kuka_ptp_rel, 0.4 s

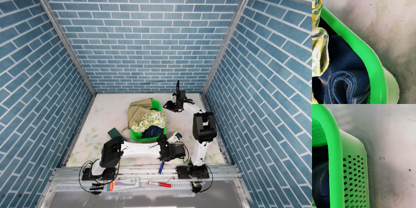R joints 7 110 81 -27 -32 21, 458 -160 121, 40 58 -71, 6 -79 -60, 57. L joints -82 123 99 -54 -53 -20, 189 -121 131, 81 -2 -59, -49 -56 -66, 51. Camera -142 -50 879, 65 -2 -76, -2 -100 1

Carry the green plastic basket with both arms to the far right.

R: PTP_REL {A1 0.23, A2 2.36, A3 1.02, A4 1.59, A5 -0.99, A6 1.89}
R: GRIP(57.6)
L: PTP_REL {A1 -0.86, A2 2.32, A3 1.43, A4 -0.27, A5 -1.44, A6 -0.32}
L: GRIP(52.1)
